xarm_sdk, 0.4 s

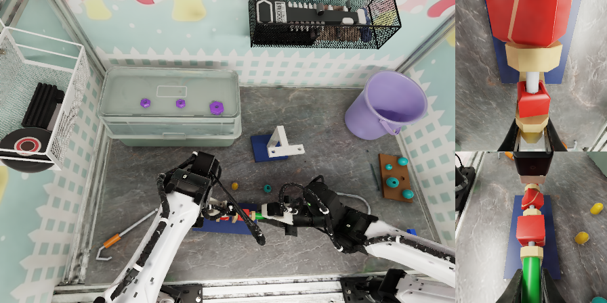R 210 28 85, 9 81 -57, 99 -10 1, 19. L 230 235 88, 0 9 -100, -100 9 1, 19. Camera 127 179 750, 40 -8 -91, -4 -100 7
right.set_servo_cartesian([210.2, 27.9, 84.9, 179.3, -54.9, 84.8])
right.set_gripper_position(172)
left.set_servo_cartesian([230.4, 235.2, 88.0, 179.5, 5.4, -95.3])
left.set_gripper_position(178)

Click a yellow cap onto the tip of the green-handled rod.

right.set_servo_cartesian([210.0, 27.8, 84.9, 179.4, -54.9, 84.7])
right.set_gripper_position(0)
left.set_servo_cartesian([230.2, 231.0, 88.1, 179.6, 4.3, -95.6])
left.set_gripper_position(0)
